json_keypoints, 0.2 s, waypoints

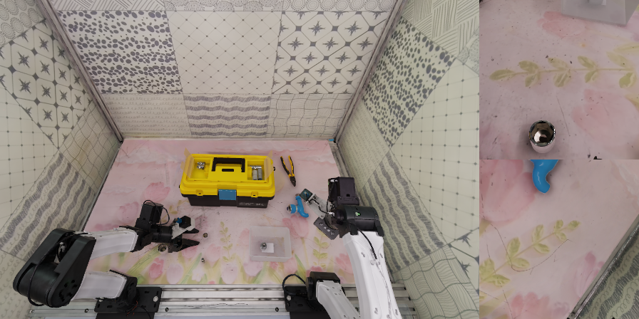R 186 -344 196, 42 -20 -89, 60 -68 44, 54. L 188 107 47, 10 -86 -49, -99 -14 4, 43. Camera -140 -52 873, 65 -1 -76, 0 -100 0
{"right": {"points": [136.4, -319.7, 302.3, 164.3, -319.2, 179.8, 208.4, -369.2, 212.0]}, "left": {"points": [175.2, 211.1, 105.5, 156.6, 102.9, 47.8, 218.6, 111.9, 45.2]}}

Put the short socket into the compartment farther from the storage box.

{"right": {"points": [136.5, -319.7, 302.4, 164.6, -319.3, 180.0, 208.4, -369.0, 212.0]}, "left": {"points": [183.6, 196.8, 97.3, 170.8, 88.8, 37.5, 233.3, 100.0, 37.6]}}
